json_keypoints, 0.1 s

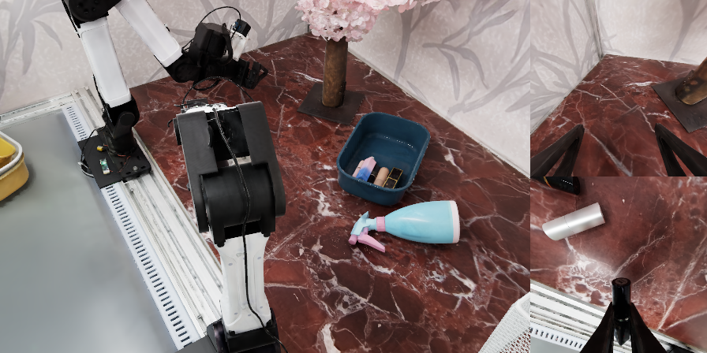R 108 -23 56, 17 6 -98, 48 -88 3, 19. L 379 353 90, 86 30 -40, 32 -95 -3, 93. Camera -127 -553 738, 36 59 -72, 85 -52 0
{"right": {"points": [87.2, -30.5, 174.4, 98.6, -5.9, 55.8, 117.5, -40.3, 57.0]}, "left": {"points": [275.2, 316.4, 138.0, 396.9, 299.2, 88.3, 360.9, 405.9, 91.1]}}

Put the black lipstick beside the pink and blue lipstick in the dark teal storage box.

{"right": {"points": [90.7, -28.3, 180.1, 105.8, -10.6, 62.0, 115.6, -28.1, 62.3]}, "left": {"points": [275.2, 316.5, 138.2, 396.9, 299.4, 88.5, 360.9, 406.1, 91.4]}}
